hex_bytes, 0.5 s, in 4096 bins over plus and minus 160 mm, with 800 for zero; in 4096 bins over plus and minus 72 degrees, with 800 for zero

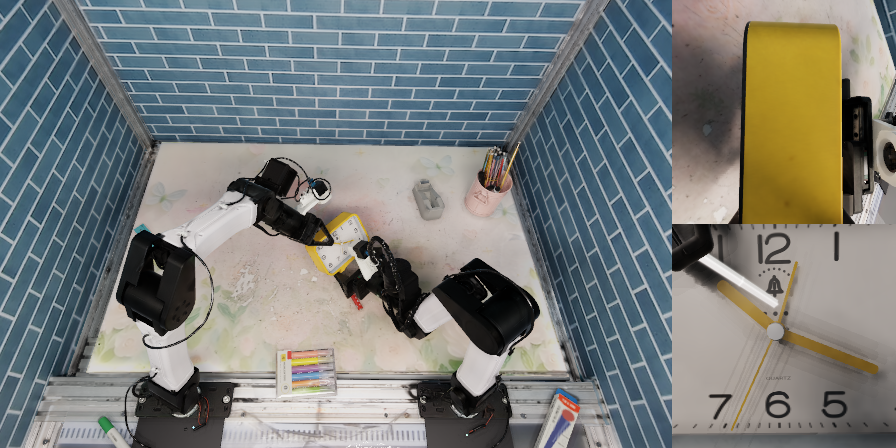R 48 853 411, -66 33 67, 71 1 70, 86. L -14 777 432, 73 67 -8, 54 -65 -53, 41. Camera 909, 2 85 52, 100 -2 0

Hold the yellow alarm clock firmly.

81180080D7FD80A7F70008007EB7FC8117FB808FFF
